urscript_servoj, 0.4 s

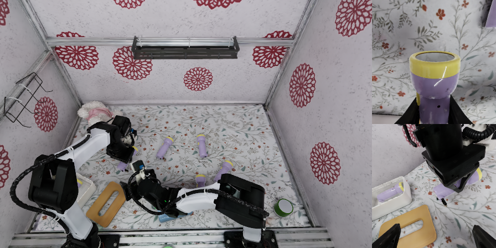R joints 72 105 55 27 23 26, 213 156 131, 64 69 -35, 64 -72 -25, 90. L joints -15 100 74 -58 2 7, 327 210 87, 11 -6 -99, -39 -92 2, 36. Camera -139 -42 887, 64 -2 -77, -3 -100 1
servoj([1.2636, 1.8387, 0.9654, 0.4721, 0.4072, 0.4489]) # right
rq_move(11) # right
servoj([-0.2554, 1.7492, 1.2995, -1.0099, 0.0385, 0.1284]) # left
rq_move(157) # left

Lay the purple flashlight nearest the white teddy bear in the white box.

servoj([-0.2543, 1.6954, 1.3143, -1.1710, -0.0049, -0.6136]) # left
rq_move(205) # left
